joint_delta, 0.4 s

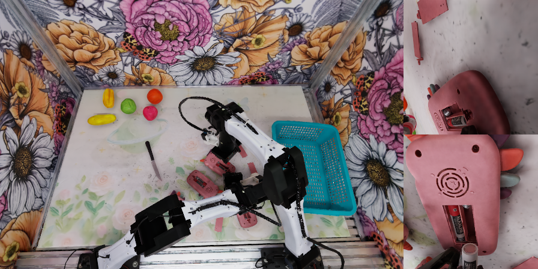R joints 30 132 114 -86 -3 -18, 337 -104 69, -22 -6 -97, 71 -69 -12, 9. L joints -69 135 100 -39 -48 20, 291 -113 33, 76 9 -65, -64 -10 -76, 0. Camera 31 6 843, 48 -2 -88, -3 -100 1

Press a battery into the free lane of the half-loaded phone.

R508523529484503450491 L500517497489517501500
